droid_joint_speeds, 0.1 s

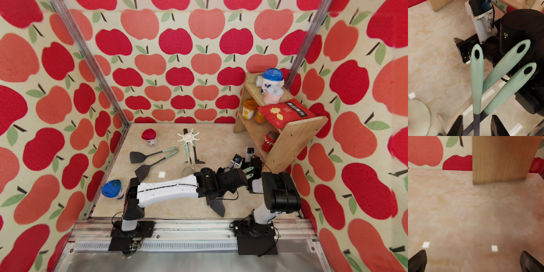R joints -3 91 17 55 -3 -1, 379 -307 99, 95 3 -32, 3 -100 -2, 91. L joints -78 114 112 -49 -29 -32, 179 -183 249, 59 -44 -68, -59 -80 1, 29. Camera -129 -48 903, 64 -1 -77, -1 -100 0

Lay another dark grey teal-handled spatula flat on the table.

[0.00, 0.00, 0.00, 0.00, 0.00, 0.00, 0.00, 0.00, 0.02, 0.03, -0.02, -0.01, -0.01, 0.70]
